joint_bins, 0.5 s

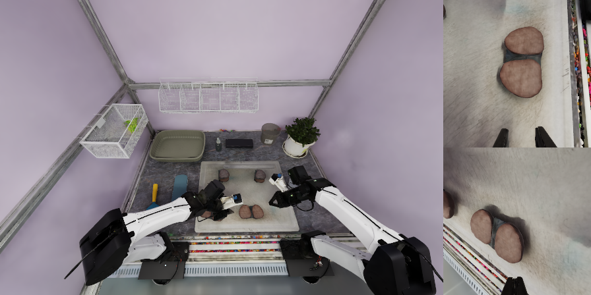R joints 10 66 40 -56 -33 -1, 176 -180 97, 3 55 -83, 24 -81 -53, 0. L joints -51 75 37 -15 20 25, 154 16 86, 6 -66 -75, -99 -12 2, 23. Camera -52 57 795, 63 0 -77, -1 -100 -1

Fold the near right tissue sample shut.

134 128 126 133 129 135 0 121 120 120 133 122 121 64
